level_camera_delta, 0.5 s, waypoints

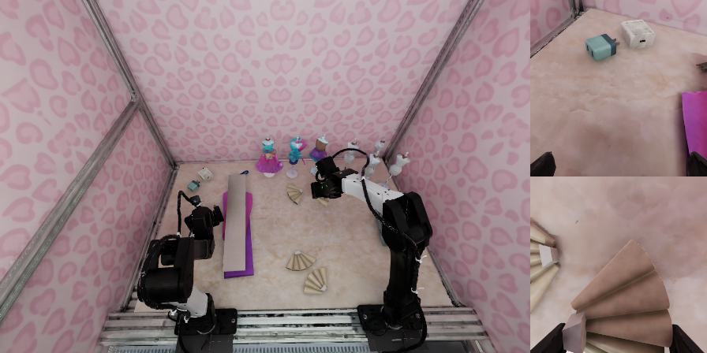R 233 801 573, -1 90 44, 100 -2 5, 70. L -277 804 485, -28 47 84, 93 -8 35, 93. Camera 878, -2 77 64, 100 2 0

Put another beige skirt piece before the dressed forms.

R504534537502488502498 L500500500500500500500
